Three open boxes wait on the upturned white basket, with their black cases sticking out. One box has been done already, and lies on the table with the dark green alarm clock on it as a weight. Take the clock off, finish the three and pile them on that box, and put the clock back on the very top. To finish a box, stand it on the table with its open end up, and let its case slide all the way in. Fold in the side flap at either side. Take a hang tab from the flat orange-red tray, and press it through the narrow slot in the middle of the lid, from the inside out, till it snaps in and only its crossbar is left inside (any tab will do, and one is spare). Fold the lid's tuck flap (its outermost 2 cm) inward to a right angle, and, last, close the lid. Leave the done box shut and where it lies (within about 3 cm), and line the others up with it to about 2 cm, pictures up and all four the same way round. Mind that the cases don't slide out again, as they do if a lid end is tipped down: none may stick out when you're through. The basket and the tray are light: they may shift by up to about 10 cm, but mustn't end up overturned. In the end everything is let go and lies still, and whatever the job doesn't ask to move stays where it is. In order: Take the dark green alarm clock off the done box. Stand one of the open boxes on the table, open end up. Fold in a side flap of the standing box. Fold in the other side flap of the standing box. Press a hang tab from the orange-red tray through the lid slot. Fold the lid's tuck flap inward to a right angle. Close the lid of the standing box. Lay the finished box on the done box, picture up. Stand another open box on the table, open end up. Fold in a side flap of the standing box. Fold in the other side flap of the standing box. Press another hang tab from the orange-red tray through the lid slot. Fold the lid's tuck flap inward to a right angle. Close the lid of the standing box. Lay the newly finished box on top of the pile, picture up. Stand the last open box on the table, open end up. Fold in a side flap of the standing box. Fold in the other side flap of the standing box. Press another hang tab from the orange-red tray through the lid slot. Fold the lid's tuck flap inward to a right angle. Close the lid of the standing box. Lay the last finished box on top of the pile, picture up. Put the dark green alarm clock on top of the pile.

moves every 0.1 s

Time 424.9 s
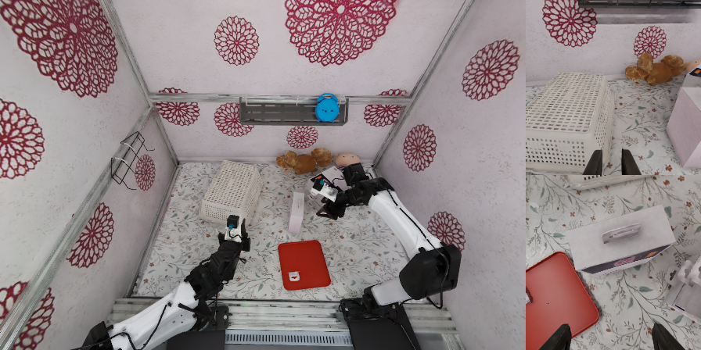C550 R557682367448582522545505589061 L480671349517518597599499483016

R488488499511512516505 L487498494494504502500
R484488502514514517505 L501497496496505501500
R481495498514517517506 L507502499497504502500
R479496499516519517500 L506499500498503501500
R478494502518521517505 L505495501
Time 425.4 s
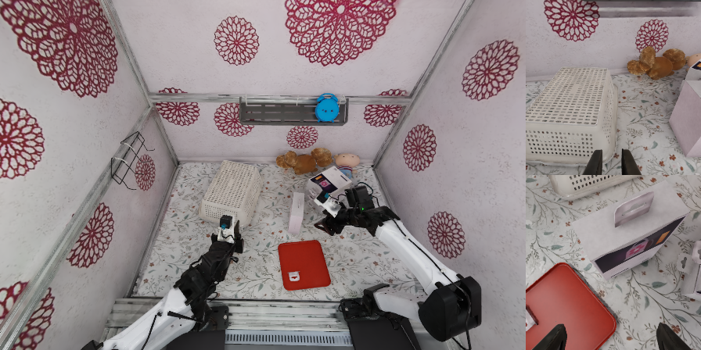C550 R556689359446575538562504579069 L477671348519521596598500480016

R479493504519524517500 L504495501
R480490506521525517505 L504494501
R481488507522526517500 L502494501
R483486508522526517505 L500496501
R485484508521527517500 L500498500
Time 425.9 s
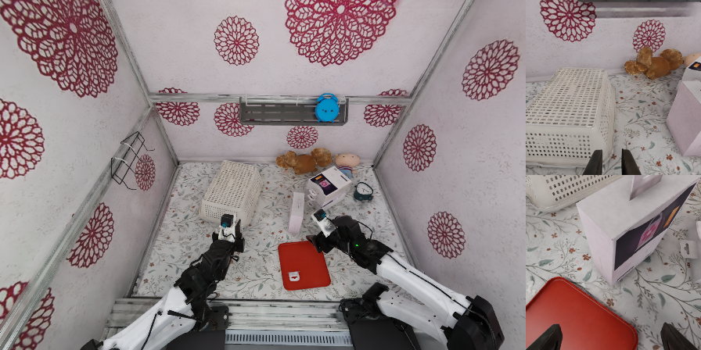C550 R551699351454565561579498562076 L478670348521522595598499479016

R486482508521526517505
R488481506521526517500
R489481506521525517500
R491480506519523517500
R492480506517521516500
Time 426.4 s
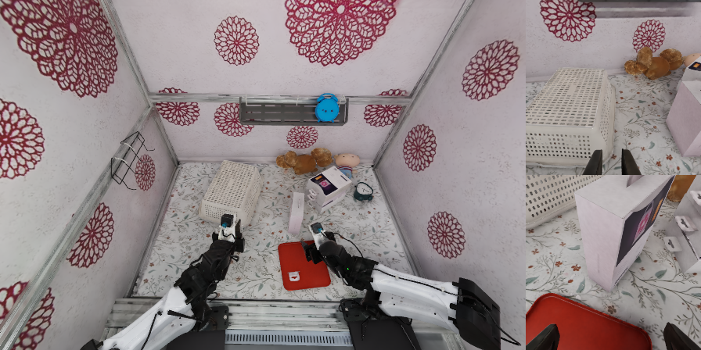C550 R549703348468551580590491542080 L478670348521522595598499479016

R493478506515518516505
R492479505514515515505
R492481503512513514500
R491484501511511513500
R491485500510510513500
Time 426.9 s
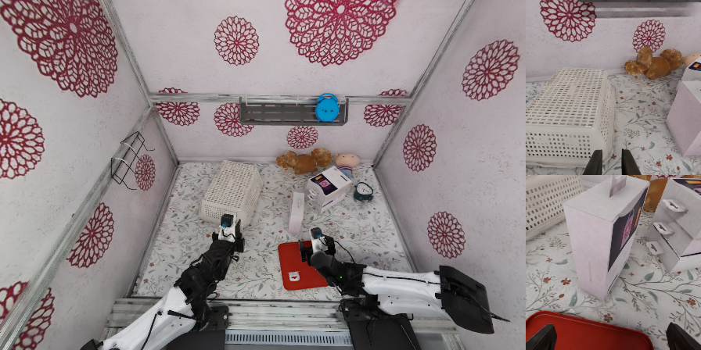C550 R548703347479541589596490527084 L478670348521522595598499479016

R491486500509508513500
R492486501507506512500
R492485502506504512500
R492485502504502511500
R491487501504501510500
